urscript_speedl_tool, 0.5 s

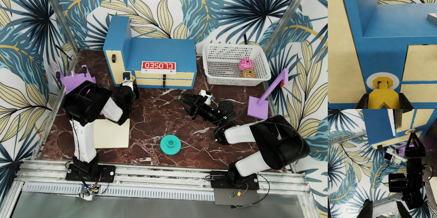R 95 660 455, -83 -5 56, -18 97 -18, 26. L -153 766 625, 1 19 98, 100 1 -2, 32. Camera 848, 2 86 52, 100 -2 0

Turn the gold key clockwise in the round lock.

speedl(in_tool([0.000, 0.000, 0.000, 0.00, 0.00, 0.00]), a=5) # right
rq_move(182) # right
speedl(in_tool([0.004, 0.000, 0.015, 0.00, 0.00, 0.00]), a=5) # left
rq_move(255) # left
